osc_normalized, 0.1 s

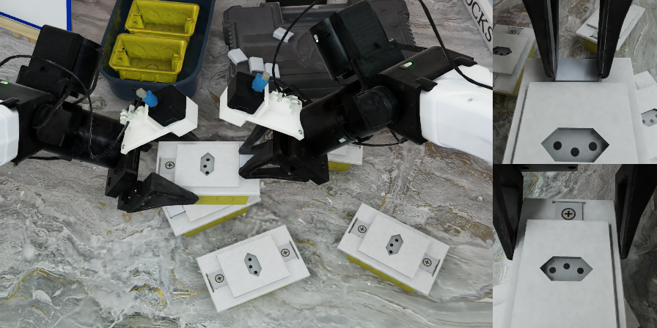R 267 -7 162, -1 77 -64, 100 -1 -3, 26. L 267 68 144, 0 -85 -53, -100 0 -1, 77. Camera -110 3 746, 54 -1 -84, -1 -100 1

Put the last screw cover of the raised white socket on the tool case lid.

[0.000, -0.001, 0.023, -0.014, 0.004, -0.007, 1.00, -0.001, -0.002, 0.002, 0.000, 0.003, -0.003, 0.18]
